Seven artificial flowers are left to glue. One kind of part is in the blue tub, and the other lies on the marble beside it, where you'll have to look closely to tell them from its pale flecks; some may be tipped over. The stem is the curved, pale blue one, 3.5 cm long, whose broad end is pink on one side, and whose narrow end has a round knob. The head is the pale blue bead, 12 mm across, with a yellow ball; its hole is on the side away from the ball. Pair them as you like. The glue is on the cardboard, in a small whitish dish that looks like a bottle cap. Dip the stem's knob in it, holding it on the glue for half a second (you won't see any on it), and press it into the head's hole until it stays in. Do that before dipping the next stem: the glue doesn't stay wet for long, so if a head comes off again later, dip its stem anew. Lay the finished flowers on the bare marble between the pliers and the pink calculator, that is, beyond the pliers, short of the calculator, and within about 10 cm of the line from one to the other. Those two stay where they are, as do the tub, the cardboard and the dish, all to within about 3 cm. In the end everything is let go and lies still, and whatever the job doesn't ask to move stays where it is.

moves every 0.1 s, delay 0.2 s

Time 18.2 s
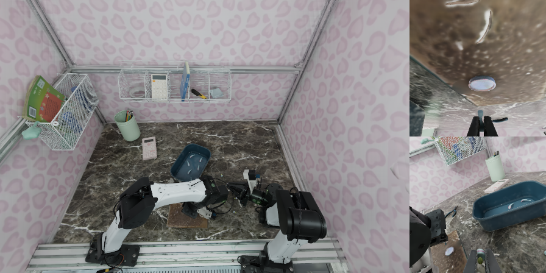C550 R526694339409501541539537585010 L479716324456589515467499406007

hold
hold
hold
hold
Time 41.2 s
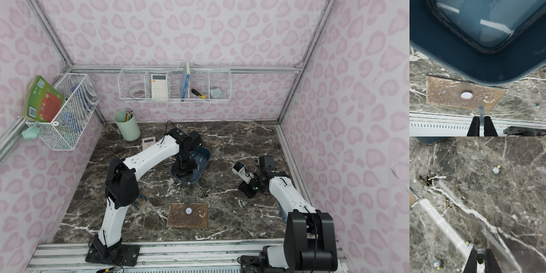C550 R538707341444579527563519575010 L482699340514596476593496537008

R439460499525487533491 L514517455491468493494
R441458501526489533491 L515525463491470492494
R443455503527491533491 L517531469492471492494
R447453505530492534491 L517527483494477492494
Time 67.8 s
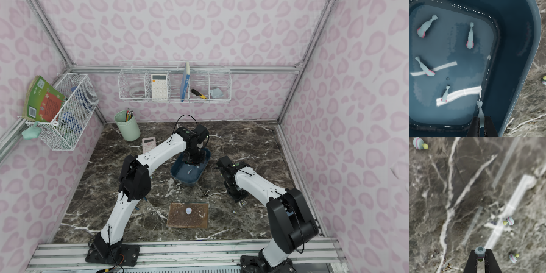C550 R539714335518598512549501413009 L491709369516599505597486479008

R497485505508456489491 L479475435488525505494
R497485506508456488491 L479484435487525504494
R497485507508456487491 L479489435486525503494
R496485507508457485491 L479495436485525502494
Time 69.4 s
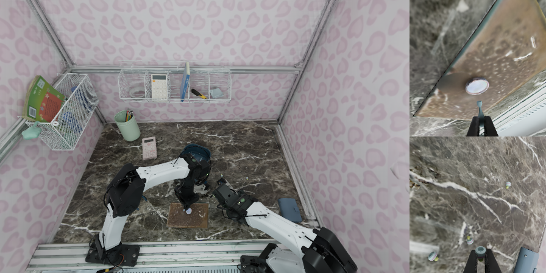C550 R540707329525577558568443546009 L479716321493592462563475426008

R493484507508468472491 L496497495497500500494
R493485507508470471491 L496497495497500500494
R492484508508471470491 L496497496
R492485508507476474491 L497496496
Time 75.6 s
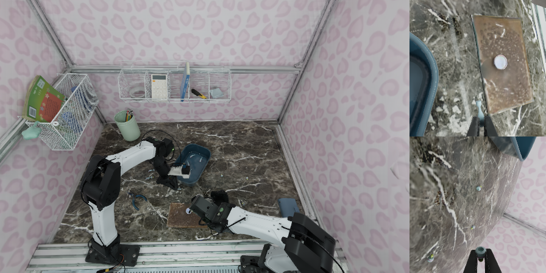C550 R517700335522558579494421560009 L468708343548578461476468408008

R464494506503503499491 L511485506514515473494
R464496506503503498491 L511487501510510481494
R463497506502502497491 L509487500507507486494
R464498506502502497491 L508487501505504489494
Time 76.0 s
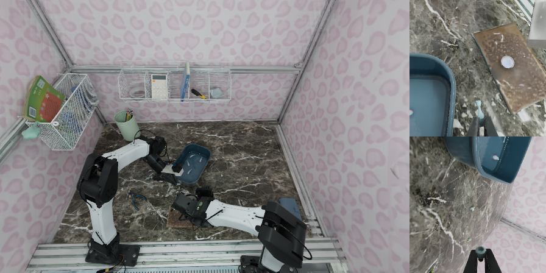C550 R502699338522558579496420560009 L469707346561570462456489411008

R464498506502502497491 L506488501503503491494
R465500507502501496491 L505489500502501493494
R464501507502501496491 L504490500501501494494
R475503505502501495491 L504489500501500494494
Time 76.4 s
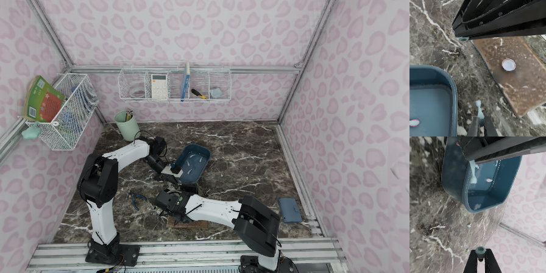C550 R487698341521558579498419559009 L470706346563568462453495412008

R485504502502501495491 L503490500501500495494
R498503499501501495491 L502491500501500497494
R503502498501501495491 L501493500
R503501498502500496491 L500494500
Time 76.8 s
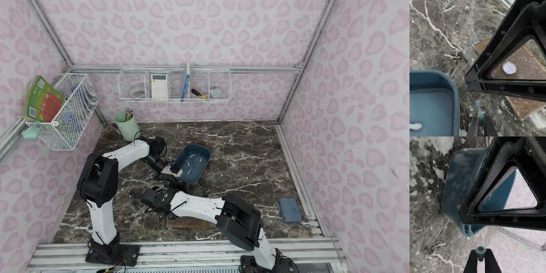C550 R479699343522557579498419559009 L471705346565566462452496412008

R503501498502500497491 L500495500
R502501499502500497491 L500495500
R503502498502500496491 L500495500
R503502498502500497491 L500496500
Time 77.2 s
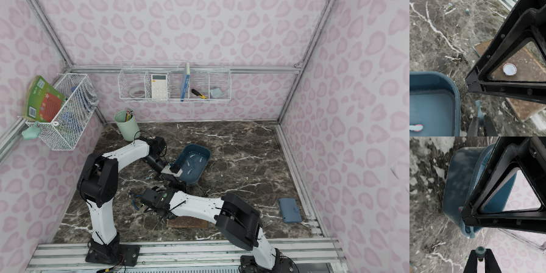C550 R479699343523557579498419559009 L471705346566565462452497412008

R502502498 L500498500
R502503499
R503504500
R503504499
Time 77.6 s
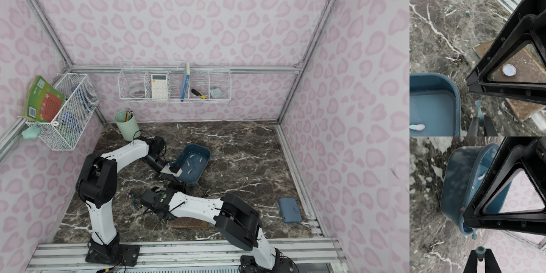C550 R479698343523555580497418558009 L471704346566565462452498412008

R502503500
R500501500
hold
hold
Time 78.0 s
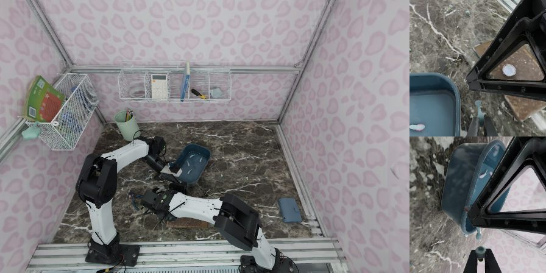C550 R480699343524555580495418558009 L471704346566565462452498412008

R499501501
R498502502
R496503503
R495502503
R493500504
R492497504
R490494504501500503491 L501499500
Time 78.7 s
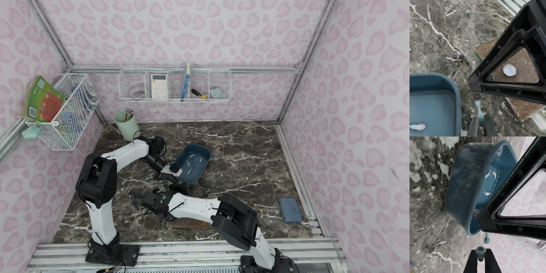C550 R480702343525555579493419558009 L471704346566565462452498412008

R489493504501500504491 L502499500500500499494
R486493504501500507491 L505496499500500498494
R482493504501499509491 L508494498499500496494
R472492503501498514491 L514488495498501492494
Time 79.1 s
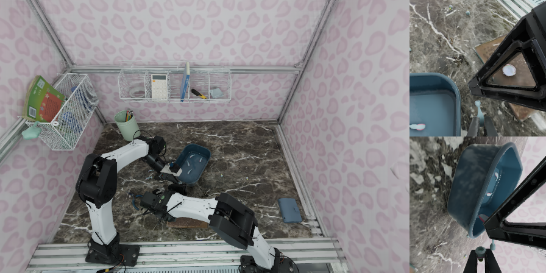C550 R480703343526555579492420559009 L471703346566565462452498412008

R462492503502497519491 L521482493498501488494
R453491502501496524491 L526476490497502484494
R450490500501495526491 L528474489497502483494
R450490500501495525491 L527475490497502483494
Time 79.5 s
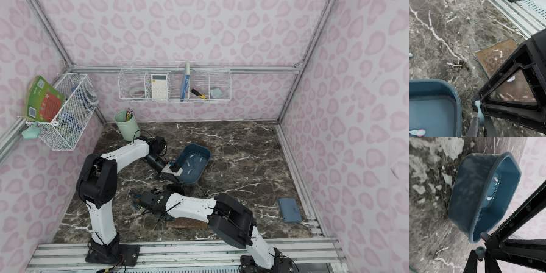C550 R477703343524556579495419558009 L473702345568563461452498412008

R451490500501495525491 L527475490497502483494
R464490502501496518491 L519484494498501489494
R477491502501498511491 L510492498499500494494
R490490502501499505491 L502500501501500499494
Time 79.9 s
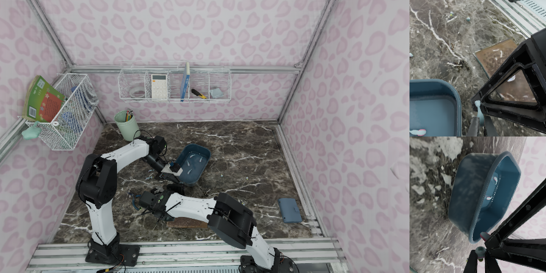C550 R477703343524556579496419558009 L473702345568563461452498412008

R501490502500500499491 L494507504502499503494
R501490502 L494507504502499503494
R500490502 L495507504502499503494
R498490503 L497506502
R497490503 L497506502
R497490503 L497505502
R497491503 L498505502
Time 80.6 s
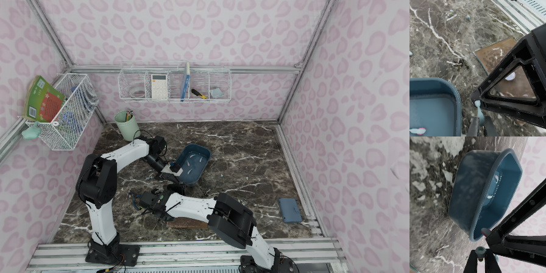C550 R478703343526556579494419559009 L472702346567564462452497412008

R497492503 L497506501
R497493503 L497506499
R498494502 L497506498
R498494502 L498506498
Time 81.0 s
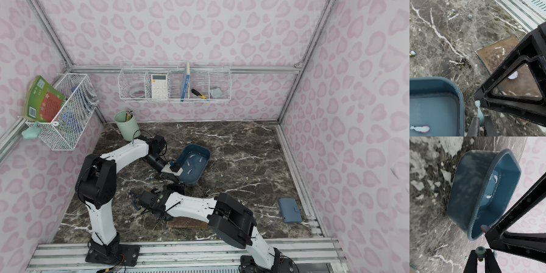C550 R478702343525556579494420559009 L472702346567564463452499412008

R498494502 L498506499
R498494502 L499505499
R498494502502500502491 L499504499
R498494502503500502491 L499504499
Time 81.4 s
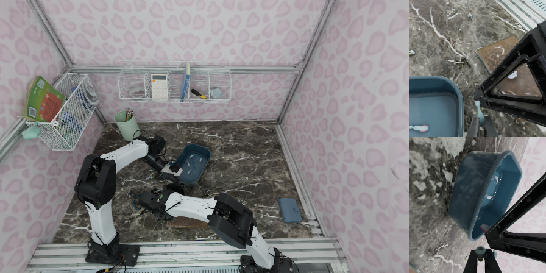C550 R478702343525557578493420560009 L472702346567564463453499412008

R498494502503500502491 L499504499
R501493501503500502491 L498503500
R504493501503501502491 L497504500
R506493500502501502491 L498503500
R509492499 L499503499
R510492498 L499503499
R509492497 L499503500
R506494498 L500502499
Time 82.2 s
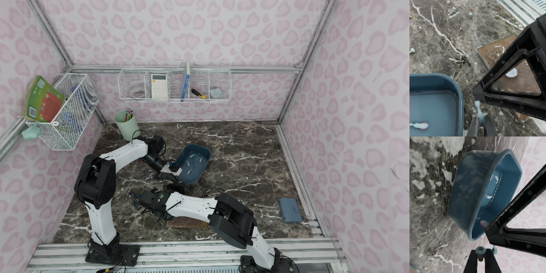C550 R479702343525557578493420560009 L471703347567565464454499411008

R505495499 L501501498
R507506496 L504498498498501498494
R508516494496499495491 L504496499498501497494
R508519493495499495491 L504496499498500497494
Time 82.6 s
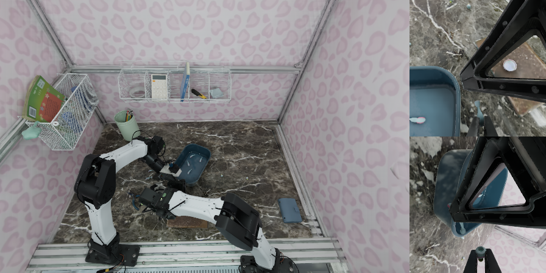C550 R478695344522553582499416554009 L470704347565568464453498412008

R508518494495499495491 L504495500499500497494
R505514495496499496491 L504493501500500497494
R502509496496499498491 L503494501
R501508497497499498491 L503495501
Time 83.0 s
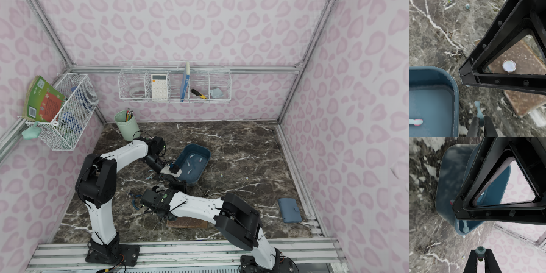C550 R480698344524553581497417556009 L470705346565567463453497412008

R501507497497499498491 L502497500
R501505498
R500504499
R500503499
